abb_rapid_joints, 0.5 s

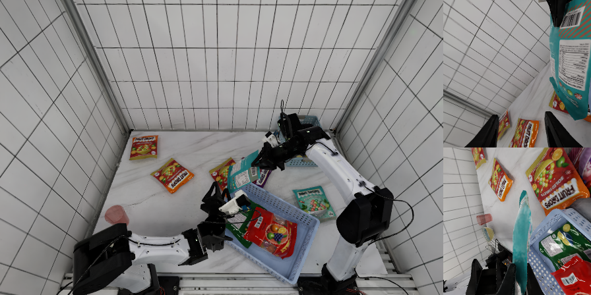R joints 19 105 102 -65 -40 34, 354 -64 228, 7 71 -70, -7 -70 -71, 11. L joints -67 79 29 49 -63 52, 262 63 217, 100 -9 -1, -6 -60 -80, 46. Camera -126 55 890, 65 0 -76, 0 -100 0
T_ROB_R: MoveAbsJ [19.3,104.5,102.2,-64.5,-40.1,33.6], vmax, fine, tool0;
T_ROB_R: g_MoveTo 10.9;
T_ROB_L: MoveAbsJ [-67.5,79.5,28.5,49.4,-62.8,51.8], vmax, fine, tool0;
T_ROB_L: g_MoveTo 46.4;

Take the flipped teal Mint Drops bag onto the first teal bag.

T_ROB_R: MoveAbsJ [15.6,92.8,98.1,-63.9,-33.3,10.0], vmax, fine, tool0;
T_ROB_R: g_MoveTo 0.0;
T_ROB_L: MoveAbsJ [-49.3,60.8,19.9,25.3,-37.7,57.6], vmax, fine, tool0;
